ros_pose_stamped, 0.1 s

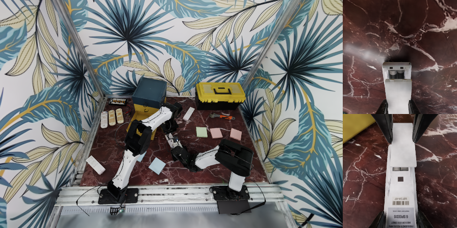R 269 -6 18, 73 29 -62, 40 -92 3, 40. L 351 28 63, -6 -4 -100, 40 -92 1, 24. Camera -113 76 901, 60 -6 -80, -3 -100 5
right_pose: {position: {x: 0.2685, y: -0.0060, z: 0.0176}, orientation: {x: -0.878, y: -0.190, z: -0.432, w: 0.074}}
right_gripper: {position: 0.0396}
left_pose: {position: {x: 0.3514, y: 0.0281, z: 0.0630}, orientation: {x: 0.978, y: 0.203, z: -0.036, w: 0.014}}
left_gripper: {position: 0.0237}

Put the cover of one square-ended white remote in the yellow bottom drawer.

right_pose: {position: {x: 0.2716, y: -0.0019, z: 0.0294}, orientation: {x: -0.874, y: -0.180, z: -0.444, w: 0.085}}
right_gripper: {position: 0.0000}
left_pose: {position: {x: 0.3484, y: 0.0316, z: 0.0721}, orientation: {x: 0.978, y: 0.207, z: -0.028, w: 0.003}}
left_gripper: {position: 0.0169}
